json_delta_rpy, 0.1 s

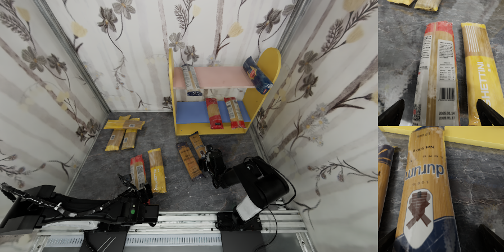R 327 -184 13, 75 21 -63, 27 -96 0, 94. L 133 184 82, 72 21 -67, 34 -94 7, 94. Camera -58 -61 800, 64 -1 -77, -1 -100 1

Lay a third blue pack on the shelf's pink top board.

{"right": {"position": {"x": -0.6, "y": 0.3, "z": 0.0}, "grip": 1.00}}
